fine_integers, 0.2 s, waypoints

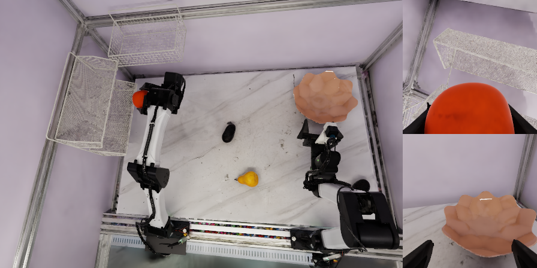R 435 -309 124, 99 -11 -10, -11 -99 -6, 93. L 500 379 248, 25 88 -41, -95 15 -26, 71. Camera 146 -1 977, 27 17 -95, 5 -99 -16
43533,-30893,12351,22972,-1904,20843,9260,49958,37940,24812,-14592,14477,6363,7088

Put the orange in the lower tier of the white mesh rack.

43534,-30893,12360,22970,-1904,20846,9260,50061,38150,24609,-14646,14552,6309,2980
